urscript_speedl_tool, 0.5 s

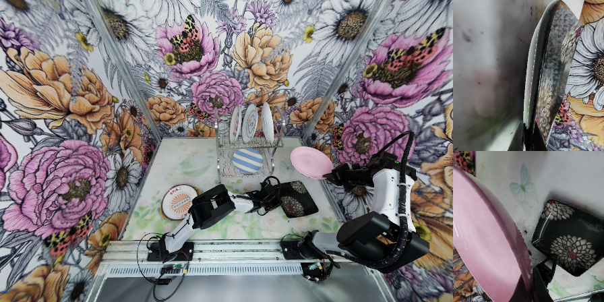R 462 566 327, -31 81 50, 39 59 -71, 6. L 299 770 283, 82 55 16, 54 -83 13, 7. Camera 796, 0 76 65, 100 0 0

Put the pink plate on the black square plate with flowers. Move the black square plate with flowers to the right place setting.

speedl(in_tool([0.000, 0.000, 0.000, 0.00, 0.00, 0.01]), a=5) # right
rq_move(255) # right
speedl(in_tool([-0.001, 0.001, 0.000, 0.00, 0.00, 0.00]), a=5) # left
rq_move(255) # left
